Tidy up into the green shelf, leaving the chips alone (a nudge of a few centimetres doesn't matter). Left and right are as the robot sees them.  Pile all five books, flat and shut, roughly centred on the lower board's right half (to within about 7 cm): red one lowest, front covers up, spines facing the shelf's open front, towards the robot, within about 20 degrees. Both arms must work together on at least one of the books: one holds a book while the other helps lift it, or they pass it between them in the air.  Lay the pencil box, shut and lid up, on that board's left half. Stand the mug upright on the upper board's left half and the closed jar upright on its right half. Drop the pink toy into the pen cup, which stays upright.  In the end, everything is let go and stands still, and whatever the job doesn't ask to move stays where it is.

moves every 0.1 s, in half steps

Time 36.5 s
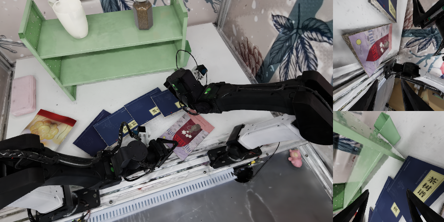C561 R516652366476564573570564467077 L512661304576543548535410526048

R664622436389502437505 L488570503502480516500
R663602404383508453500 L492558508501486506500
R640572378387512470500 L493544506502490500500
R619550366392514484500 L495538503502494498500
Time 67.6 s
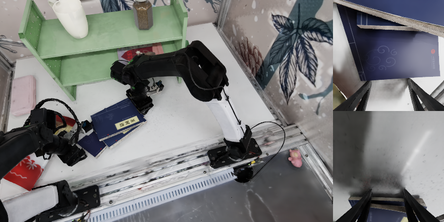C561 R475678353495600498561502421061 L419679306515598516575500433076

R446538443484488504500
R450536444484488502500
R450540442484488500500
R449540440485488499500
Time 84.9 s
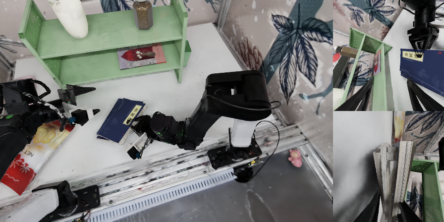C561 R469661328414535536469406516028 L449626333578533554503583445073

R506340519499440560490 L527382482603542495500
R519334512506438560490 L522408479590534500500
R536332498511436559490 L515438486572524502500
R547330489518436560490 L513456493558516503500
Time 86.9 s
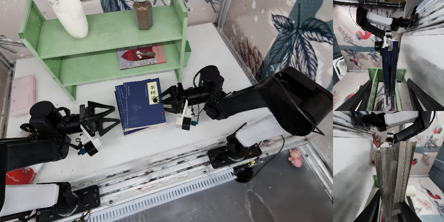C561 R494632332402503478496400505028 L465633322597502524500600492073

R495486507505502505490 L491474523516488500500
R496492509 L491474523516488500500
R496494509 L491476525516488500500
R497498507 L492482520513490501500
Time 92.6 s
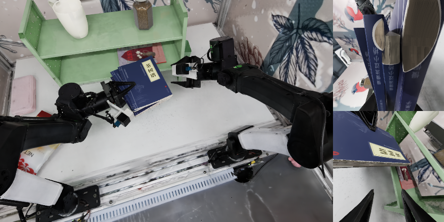C561 R511631363415545528502449586055 L479627348585500553500600499028

R617550463395584444500 L516498617496420499490
R630540433405582444500 L511492602500420500490
R639532415415578443500 L507486593502420500490
R644528412427572451500 L503480575506420499490
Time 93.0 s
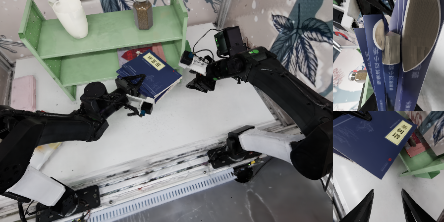C561 R527633357443576531529483594055 L486631359564506577498600494028

R647524415436568455500 L500472564508420498490
R649524433448566463500 L494468546510420498490
R644522447456562469500 L491466535510420498490
R645524471468558478500 L488464517511420495490
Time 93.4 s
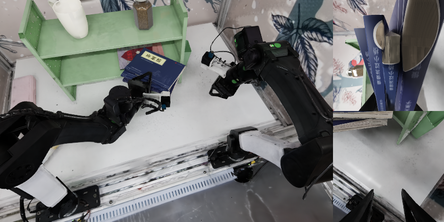C561 R551636350470591527561497579055 L490632363537508593496600493028

R643522488478554484500 L484466504511420495490
R646526502488550491500 L481468488509422496490
R643528508495544495500 L478470476509426496490
R646532493501540496500 L476472468509432496490
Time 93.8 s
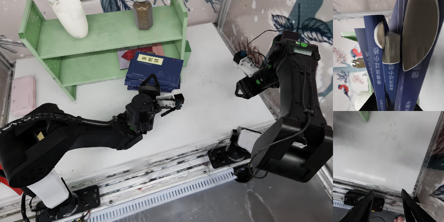C561 R577639350486595528587498550055 L492631359508506600496600495028

R645534477505536497500 L475476463507436494490
R637536452510534498500 L476480468507446494490
R628534440512532497500 L478478476507456494490
R615534420514532497500 L479480488505468495490
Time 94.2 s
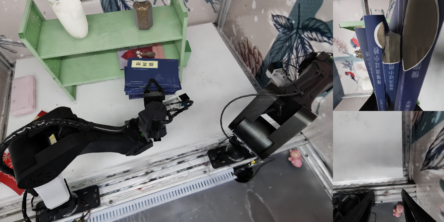C561 R603645340498595531598495520055 L491630354488504599496600496028

R605534411515532495500 L483482496505478495490
R589532394517532492500 L490484500503486495490
R577532386516532490500 L496486501503492495490
R553530383516528488500 L500486502503494495490
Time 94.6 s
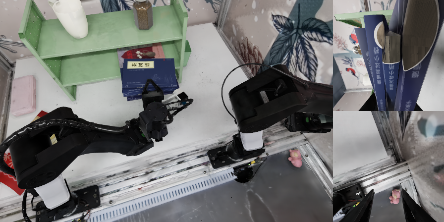C561 R619650319511594533599492490055 L489630353482503598497600496028

R540528386513526487500 L502486502503494495490
R518524399513522487500 L502488502503494495490
R507522412511518485500 L502494502
R499516441509510488500
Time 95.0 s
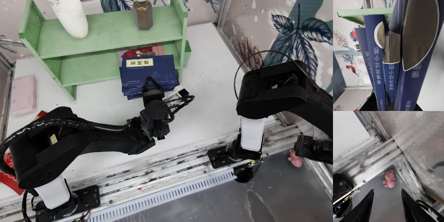C561 R623654298523592531594486469055 L489627354479502598499600498028

R498512464510504490500 L502506500
R500508490511496493500 L502504500
R497506507511494495500
R497504515510494498500
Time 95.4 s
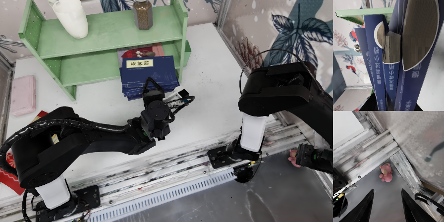C561 R623655293526592530593484467055 L489628354479502598499600498028

R496502517510496498500
R496502517510496498500
R493502516510496498500
R495502515508496498500
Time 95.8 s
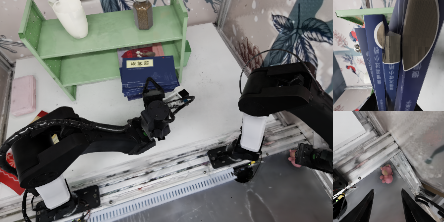C561 R623656294527591532593484468055 L489628354479502598499600498028

R496500509506498499500
R497498507
hold
hold
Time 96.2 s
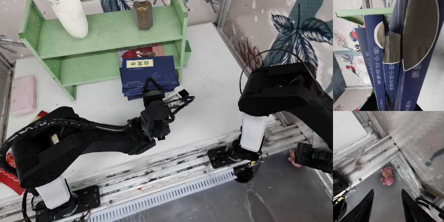C561 R623656295527590535594484469055 L489628354479502598499600498028

hold
hold
hold
hold
hold
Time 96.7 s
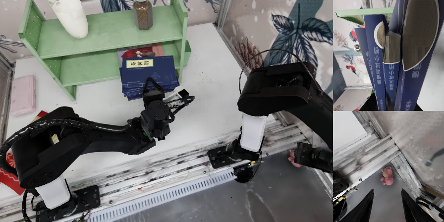C561 R623656296527590535594484469055 L489628354479502598499600498028

R503516503498496502500 L497500515
R508530506498490500500 L495500530
R513550511496486501500 L489502562
R522564514494482499500 L485502589498502500490
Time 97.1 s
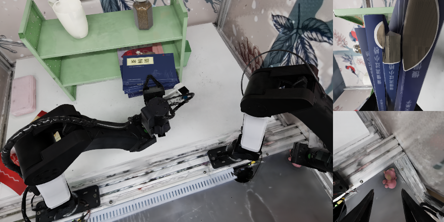C561 R622660298524590537595486472055 L489628358479502598500600498028

R528568514493484497500 L480504603
R533566511492490494500 L483508604495504503490
R536558506492496492500 L491512596490506502490
R536550504492500492500 L497514593488508503490
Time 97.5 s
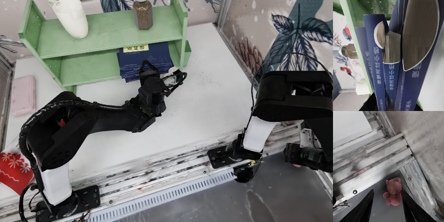C561 R624670302520590539597487479055 L485627375477503597501600498028

R535540500492502494500 L495514587486508503490
R530534497492504494500 L492514584484508502490
R523524495493504495466 L489514578482506502490
R517516492493504497466 L489516576480504501490
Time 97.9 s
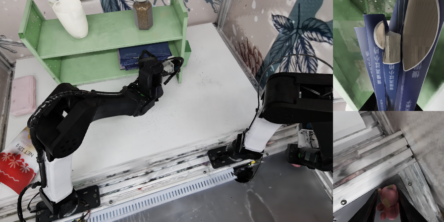C561 R626674303523590538596484479033 L483628388479508597502600492028

R514508491494502499482 L491518559479504499490
R508508492494502499493 L492524547477504499490
R508508492494502501493 L494530526477502499490
R508508492494502501493 L494532518479502499490
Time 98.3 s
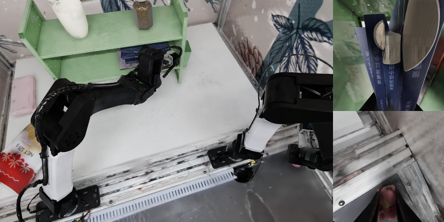C561 R627674303523590537596484478028 L483631395481518597503598482028

R508508492 L492532512484500500490
R506506492 L490530510490498500490
R506506492 L488518511494496499490
R506506492 L488504509
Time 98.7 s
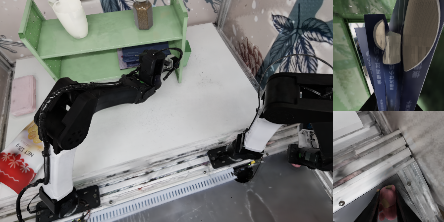C561 R627674303523590537596485478028 L483637395482525595502597475028

R506506492 L488492509
R506506492 L488482509
R506506492 L488484509
R506506492 L487484507
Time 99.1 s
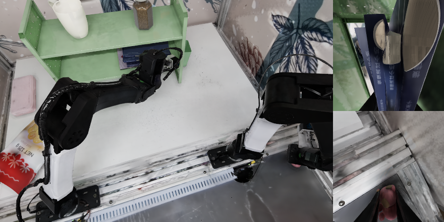C561 R627674303523590537596485478028 L483637396482525595503597475028

R506506492 L487486507
R506506492 L491490504
R506506492 L494494501
R506506492 L498494498
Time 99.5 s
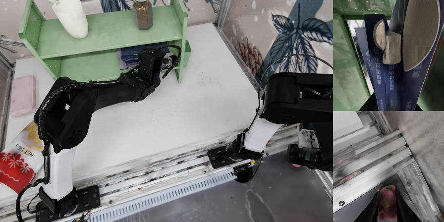C561 R627674303523590537596485478028 L482636397481525595503597476028

R506506492 L498496498
R506506492494500499504 L498496498
R506506492 L500496498
R506506492494500499490 L500496498
R506506492
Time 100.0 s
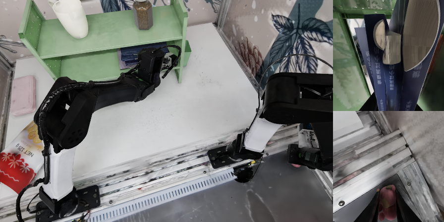C561 R627675303523590537596485478028 L482636396480524595503597476028

R506506492496500499504
R506506492
R505494493 L500492502502502500514
R502480491 L499488504
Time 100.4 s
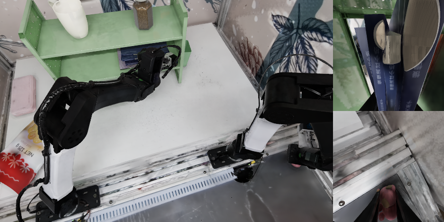C561 R627674303523590537596485478028 L482636397480524595504597476035

R491450486 L499490506496502499523
R480422482 L501494504487502499511
R467394481 L500510500472502496506
R449388483 L498526492460504495500
